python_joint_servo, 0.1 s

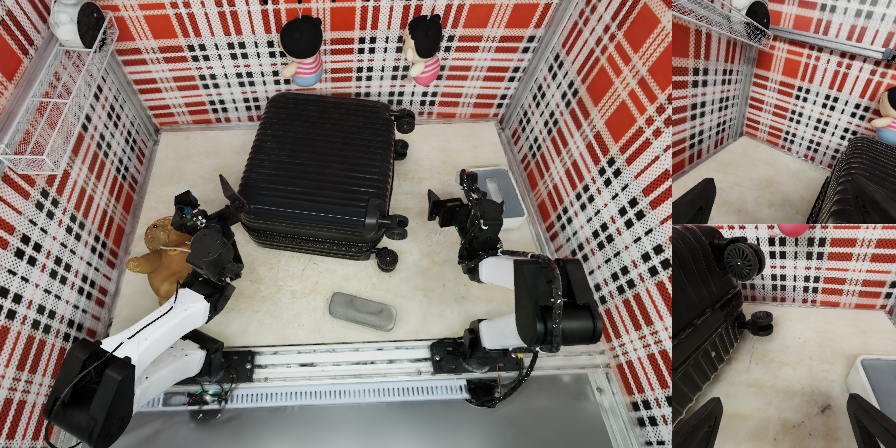R joints 0 79 18 46 -8 -3, 379 -285 135, 96 13 -26, 13 -99 -1, 90. L joints -26 55 18 47 -48 -8, 312 284 270, 93 36 10, 32 -91 25, 90. Camera -166 17 930, 50 -1 -86, -4 -100 -1
right.servo_j([-0.002, 1.383, 0.319, 0.805, -0.135, -0.045])
right.gripper.move(0.090)
left.servo_j([-0.462, 0.969, 0.307, 0.820, -0.832, -0.141])
left.gripper.move(0.090)

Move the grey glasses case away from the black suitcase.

right.servo_j([0.079, 1.227, 0.503, 0.304, -0.105, -0.120])
left.servo_j([-0.408, 1.024, 0.436, 0.530, -0.803, -0.362])
